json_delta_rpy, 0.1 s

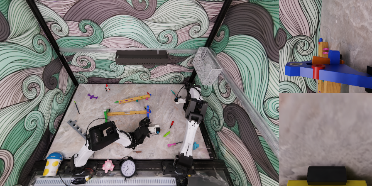R 451 -479 14, -7 -12 -99, 92 -39 -1, 87. L 308 -119 75, 92 -33 -21, -25 -7 -97, 31. Camera -134 -53 896, 65 -1 -76, 0 -100 1

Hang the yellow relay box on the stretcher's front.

{"right": {"position": {"x": 0.3, "y": 0.2, "z": 0.2}, "grip": 0.93}, "left": {"grip": 0.33}}
